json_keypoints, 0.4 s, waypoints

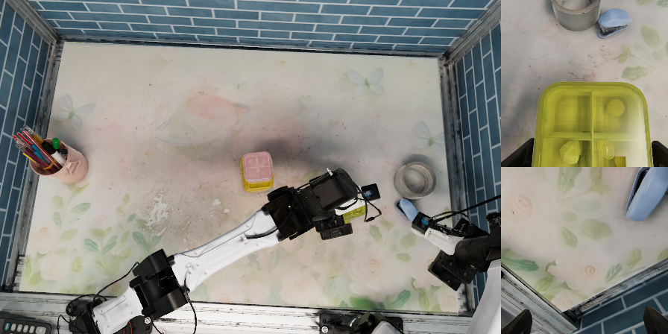R 190 -454 136, -1 1 -100, 82 -58 -1, 88. L 288 -230 125, 15 -60 -79, -96 -26 1, 88. Camera 174 -27 948, 23 1 -97, 5 -100 0
{"right": {"points": [190.6, -454.2, 256.2, 145.7, -422.2, 136.7, 233.7, -484.8, 135.7]}, "left": {"points": [269.2, -158.0, 219.4, 235.6, -244.0, 125.7, 339.7, -215.5, 124.3]}}

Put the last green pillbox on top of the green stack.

{"right": {"points": [190.7, -454.1, 256.4, 145.5, -421.8, 136.9, 234.2, -484.9, 135.9]}, "left": {"points": [265.8, -149.5, 274.3, 233.6, -236.3, 180.6, 338.3, -205.7, 179.7]}}
